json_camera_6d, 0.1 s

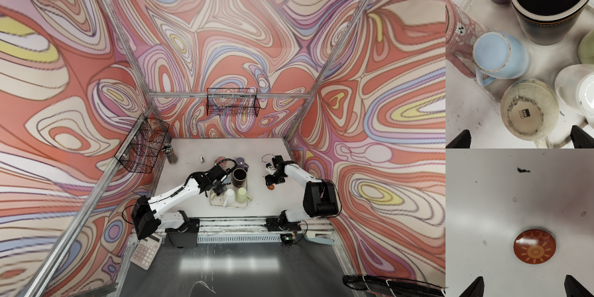R 346 247 886, -5 62 78, 97 -15 18, 72. L -28 212 785, 21 23 95, 61 73 -31, 92. Camera 903, 1 -63 -77
{"right": {"position": [0.346, 0.247, 0.886], "rotation": [-0.229, -0.768, 0.598, 0.972, -0.146, 0.185], "gripper": 0.072}, "left": {"position": [-0.028, 0.212, 0.785], "rotation": [0.762, -0.647, -0.015, 0.612, 0.727, -0.312], "gripper": 0.092}}

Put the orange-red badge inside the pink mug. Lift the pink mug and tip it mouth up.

{"right": {"position": [0.353, 0.244, 0.884], "rotation": [-0.262, -0.749, 0.609, 0.965, -0.201, 0.168], "gripper": 0.072}, "left": {"position": [-0.023, 0.180, 0.814], "rotation": [0.595, -0.803, 0.049, 0.782, 0.563, -0.269], "gripper": 0.092}}
